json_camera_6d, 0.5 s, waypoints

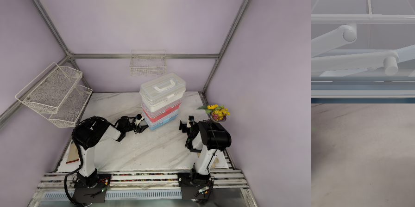R 249 149 874, -2 -52 86, 100 -1 2, 91. L -83 153 860, 82 -16 55, 50 68 -54, 69. Camera 801, 1 -63 -77
{"right": {"position": [0.249, 0.149, 0.874], "rotation": [0.000, -0.857, -0.515, 1.000, -0.011, 0.019], "gripper": 0.091}, "left": {"position": [-0.083, 0.153, 0.860], "rotation": [0.285, -0.719, -0.634, 0.497, 0.676, -0.543], "gripper": 0.069}}

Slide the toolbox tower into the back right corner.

{"right": {"position": [0.249, 0.149, 0.874], "rotation": [0.000, -0.857, -0.516, 1.000, -0.012, 0.020], "gripper": 0.092}, "left": {"position": [-0.022, 0.124, 0.888], "rotation": [0.279, -0.713, -0.643, 0.445, 0.690, -0.571], "gripper": 0.069}}
